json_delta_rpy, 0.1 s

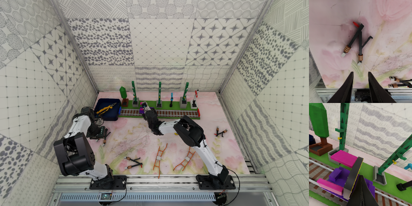R 485 91 87, 96 19 -20, 25 -91 32, 0. L 240 394 86, 5 -3 -100, 8 -100 3, 34. Camera -135 44 878, 64 0 -76, 0 -100 0

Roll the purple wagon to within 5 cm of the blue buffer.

{"right": {"position": {"x": 0.3, "y": 10.3, "z": 0.0}, "rotation": {"roll": 0.2, "pitch": -0.2, "yaw": 0.2}}, "left": {"grip": 0.36}}
